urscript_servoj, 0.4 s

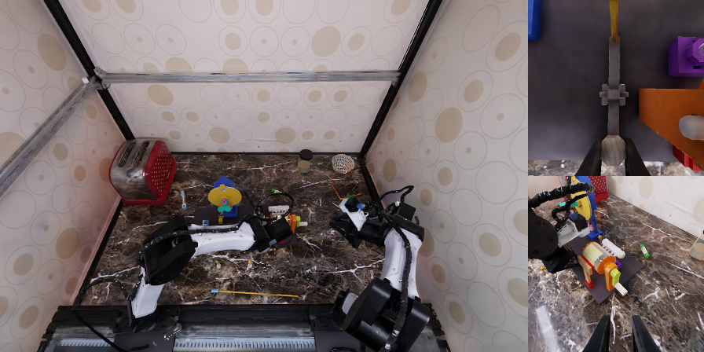R joints -35 66 49 -63 -61 -80, 241 -291 205, 56 69 -46, 78 -63 -1, 19. L joints -65 120 83 -41 -27 -64, 261 -45 48, 49 4 -87, 8 -100 0, 21. Camera -127 -56 885, 64 -1 -77, -1 -100 0
servoj([-0.6076, 1.1575, 0.8473, -1.0941, -1.0724, -1.3879]) # right
rq_move(205) # right
servoj([-1.1263, 2.0883, 1.4412, -0.7096, -0.4797, -1.1253]) # left
rq_move(198) # left

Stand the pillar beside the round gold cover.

servoj([-1.1223, 2.0866, 1.4431, -0.7145, -0.4703, -1.1223]) # left
rq_move(158) # left
